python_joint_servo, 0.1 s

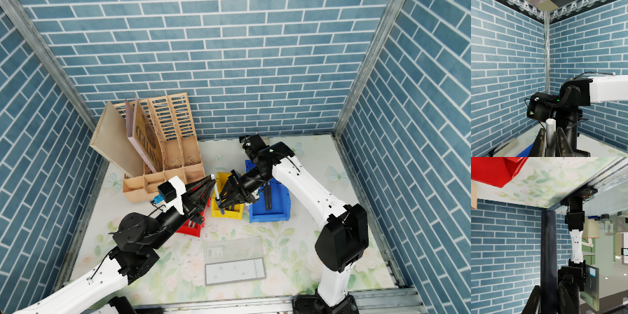R joints 27 107 102 -74 -62 101, 263 -1 260, -33 83 -45, -93 -37 -1, 14. L joints -47 63 43 38 4 -1, 247 18 403, 59 -75 30, -78 -62 -1, 8. Camera -61 -36 888, 62 -2 -79, -6 -100 -2
right.servo_j([0.469, 1.865, 1.780, -1.296, -1.079, 1.768])
right.gripper.move(0.014)
left.servo_j([-0.823, 1.095, 0.751, 0.658, 0.074, -0.013])
left.gripper.move(0.008)

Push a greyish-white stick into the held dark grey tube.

right.gripper.move(0.000)
left.servo_j([-0.841, 1.092, 0.729, 0.720, 0.044, 0.004])
left.gripper.move(0.003)
